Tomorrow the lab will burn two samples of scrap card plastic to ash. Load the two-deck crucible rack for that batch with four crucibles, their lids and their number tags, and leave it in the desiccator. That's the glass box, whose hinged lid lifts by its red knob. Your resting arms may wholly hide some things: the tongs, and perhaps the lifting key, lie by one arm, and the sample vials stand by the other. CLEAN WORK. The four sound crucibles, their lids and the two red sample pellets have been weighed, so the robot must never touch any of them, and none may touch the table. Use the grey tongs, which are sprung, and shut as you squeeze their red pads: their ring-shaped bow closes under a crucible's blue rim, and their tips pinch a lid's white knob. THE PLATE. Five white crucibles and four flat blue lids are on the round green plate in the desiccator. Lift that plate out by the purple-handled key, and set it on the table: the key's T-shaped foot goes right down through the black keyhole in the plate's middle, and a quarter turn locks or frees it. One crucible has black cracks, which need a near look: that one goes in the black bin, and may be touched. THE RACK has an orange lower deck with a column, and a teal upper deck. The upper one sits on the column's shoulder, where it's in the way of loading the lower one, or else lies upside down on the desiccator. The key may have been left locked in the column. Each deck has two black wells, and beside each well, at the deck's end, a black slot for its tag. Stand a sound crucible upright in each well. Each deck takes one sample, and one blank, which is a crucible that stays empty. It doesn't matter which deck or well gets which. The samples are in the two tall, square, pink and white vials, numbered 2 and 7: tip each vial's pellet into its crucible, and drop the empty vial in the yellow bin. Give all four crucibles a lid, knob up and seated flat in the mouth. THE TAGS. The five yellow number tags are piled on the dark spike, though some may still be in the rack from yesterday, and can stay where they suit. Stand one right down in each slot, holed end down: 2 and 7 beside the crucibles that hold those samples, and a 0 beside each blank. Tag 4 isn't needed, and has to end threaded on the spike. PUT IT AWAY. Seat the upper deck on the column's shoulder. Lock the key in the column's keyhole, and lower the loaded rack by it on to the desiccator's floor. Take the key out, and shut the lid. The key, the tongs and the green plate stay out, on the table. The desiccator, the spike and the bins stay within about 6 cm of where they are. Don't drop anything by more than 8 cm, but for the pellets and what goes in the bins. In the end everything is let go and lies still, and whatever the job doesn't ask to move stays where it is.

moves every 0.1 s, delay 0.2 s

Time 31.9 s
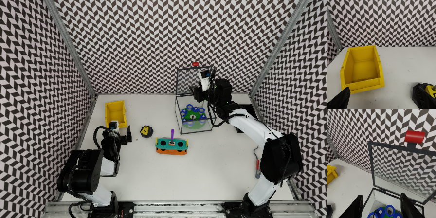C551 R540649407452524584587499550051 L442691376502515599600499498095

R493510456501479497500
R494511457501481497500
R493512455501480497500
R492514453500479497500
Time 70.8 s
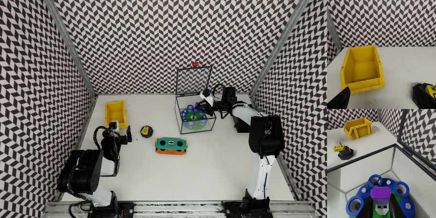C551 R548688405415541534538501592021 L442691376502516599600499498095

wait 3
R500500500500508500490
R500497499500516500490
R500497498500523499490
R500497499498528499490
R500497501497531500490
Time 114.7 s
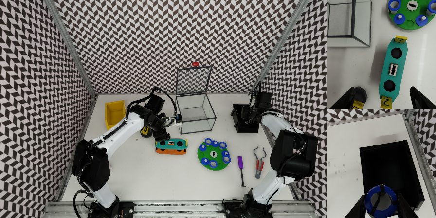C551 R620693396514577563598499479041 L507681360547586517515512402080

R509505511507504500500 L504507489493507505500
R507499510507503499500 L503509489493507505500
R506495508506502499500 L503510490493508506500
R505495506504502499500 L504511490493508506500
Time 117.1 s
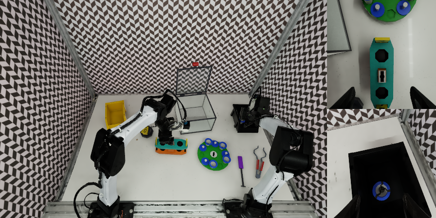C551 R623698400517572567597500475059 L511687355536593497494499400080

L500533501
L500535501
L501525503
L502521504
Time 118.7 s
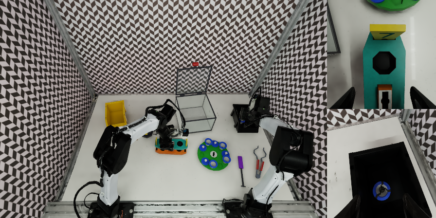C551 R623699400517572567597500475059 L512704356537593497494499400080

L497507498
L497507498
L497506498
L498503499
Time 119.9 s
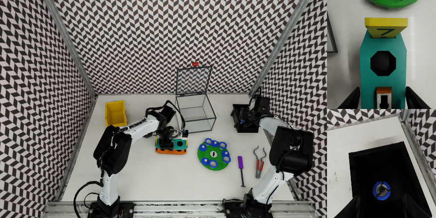C551 R623699400517572567597500475059 L512706355537593497494499400061

L500499500500500500493
L500499500500500500493
L500490500
L500480500
L500470500
L501461502
L500446501
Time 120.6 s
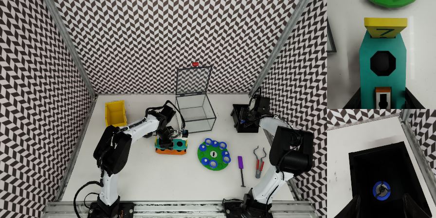C551 R623699400517572567597500475059 L511705355536593496494498400056

L498434500
L491422495
L483416488
L467424475500499500490
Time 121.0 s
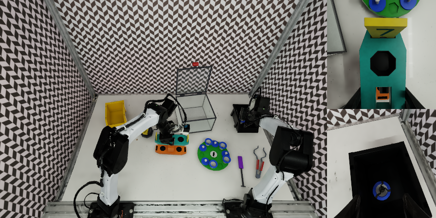C551 R623699400517572567597500475059 L512693356536593495494498400056

L453430467
L448454463500499500490
L451473464
L457491464500500500490
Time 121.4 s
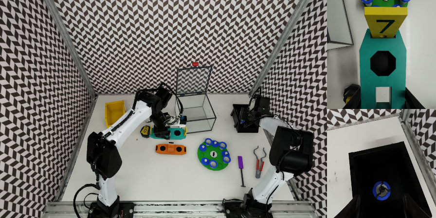C551 R623699400517572567597500475059 L504673352536593497496498400056

L472497475
L476503481
L476508483503501497490
L471514480503501497490
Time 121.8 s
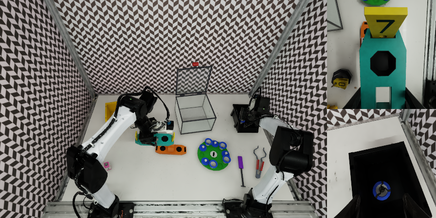C551 R623699400517572567597500475059 L491672343534594495498495400056

L479506486505501496490
L484508490507502495490
L485514491507502495490
L481523488505501496490
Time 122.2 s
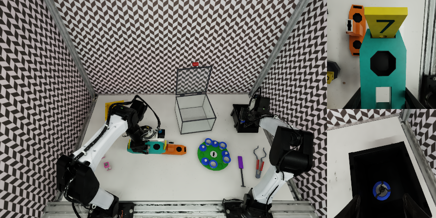C551 R623699400517572567597500475059 L481679337533594493499493400056

L486515493505501496490
L490516496506502496490
L491520497507502496490
L488528494506501496490
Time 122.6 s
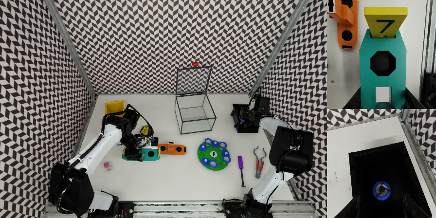C551 R623699400517572567597500475059 L475688332533594493500493400056

L491519497506501497490
L494520500506502496490
L496523503507502496490
L494530500506501497490
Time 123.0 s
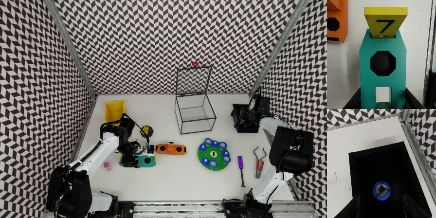C551 R623699400517572567597500475059 L470698328533594493501492400056

L495523501506501497490
L499519505507501497490
L501516509507501497490
L502516507505501497490
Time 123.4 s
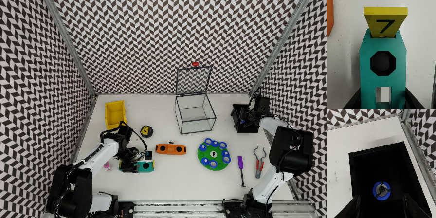C551 R623699400517572567597500475059 L467708326534594493500493400056

L501514506504501497490
L501512505503501497490
L502509504503501497490
L502507504503501498490
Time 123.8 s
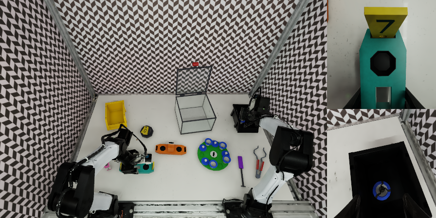C551 R623699400517572567597500475059 L467714327534594496500496400056

L502506503502501498490
L502506502
L501507502
L501505501
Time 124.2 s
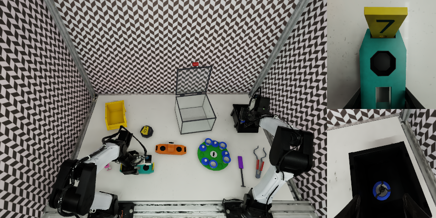C551 R623699400517572567597500475059 L467718327535594497500497400056

L501502501
L502499501
L502498501
L502498500
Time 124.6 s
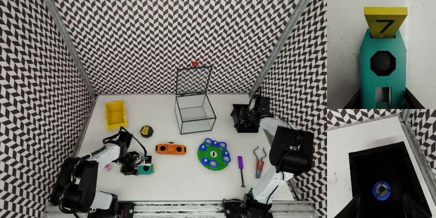C551 R623699400517572567597500475059 L467720327535594497500497400056

L502498500
L501498500
hold
L501502500
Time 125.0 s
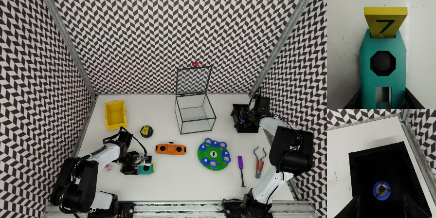C551 R623699400517572567597500475059 L467720328535594498499498400056

L501505500
L500505500
L500507500
L500508501
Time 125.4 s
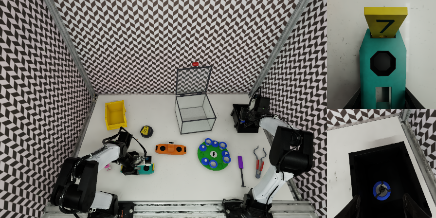C551 R623699400517572567597500475059 L467720327536593498499498400056

L500507500
L500508501
L500509501
L500509501
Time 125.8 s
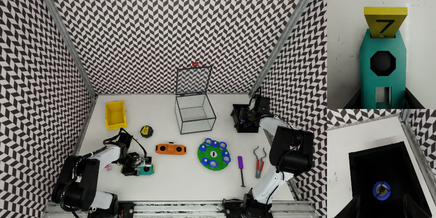C551 R623699400517572567597500475059 L467722327537593498499498400056

L500500500
hold
hold
hold
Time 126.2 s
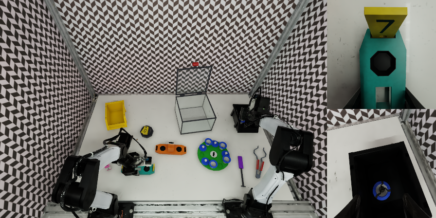C551 R623699400517572567597500475059 L467722328537593498499498400056

L500500500500500500523
L500500500500500500523
L500500500500500500517
hold
hold
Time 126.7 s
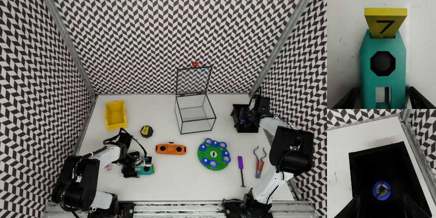C551 R623699400517572567597500475059 L467722328537593498499498400077

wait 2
L500485500
L500470500
L502452502501492500489
L504442503501483500489
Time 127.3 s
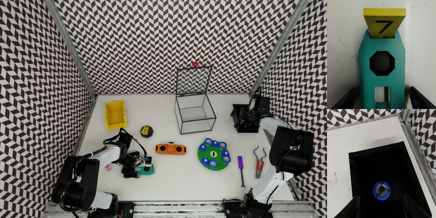C551 R623699400517572567597500475059 L467721327537593498499498400078

L505449498499476501485
L506460494496473501491
L506472494494470502488
L505477498495468502492
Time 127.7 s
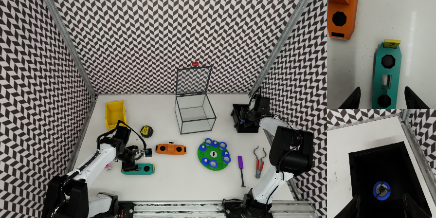C551 R623699400517572567597500475059 L470704329539592507512503401062

L506480502497467502489
L507481505499466502493
L507483507500466502489
L508484510502465502493
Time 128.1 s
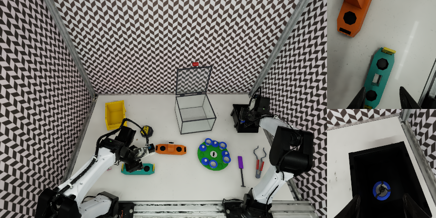C551 R623699400517572567597500475059 L473698326536593511536497407047

L507486511503464502490
L508487513504464501493
L508489515505464501490
L509489517506464500494
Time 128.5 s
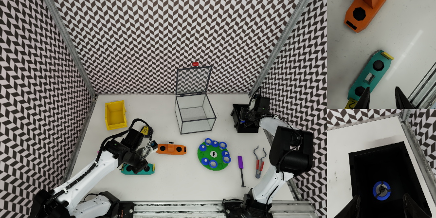C551 R623699400517572567597500475059 L477696324528594517560496420035

L510492517507464500495
L510495518507464500500
L510498517507463500500
L510499518507463499500
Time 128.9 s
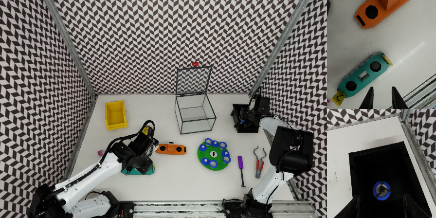C551 R623699400517572567597500475059 L481696324520595523580498439026

L511503518508464499500
L510505518508465499500
L507502517509473499500
L505501517509478498500
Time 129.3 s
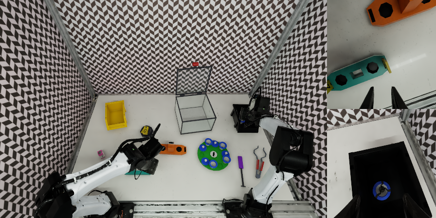C551 R623699400517572567597500475059 L484699324510596527594500465025

L504500517509482498500
L503502514508485499500
L502505512507487500500
L501505511507488500500
